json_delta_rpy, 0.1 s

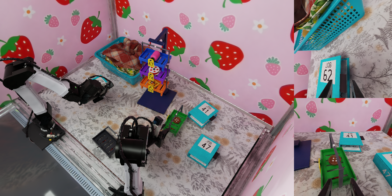R 344 -195 94, 98 -11 -19, -10 -99 2, 29. L 326 236 85, 81 30 -51, -15 -72 -67, 29. Camera -173 -534 1025, 49 43 -76, 65 -76 -1

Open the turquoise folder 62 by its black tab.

{"right": {"position": {"x": 0.3, "y": -0.2, "z": 0.4}, "grip": 0.32}, "left": {"position": {"x": 0.3, "y": 1.8, "z": -2.4}, "rotation": {"roll": 0.2, "pitch": 0.1, "yaw": -0.2}, "grip": 0.30}}
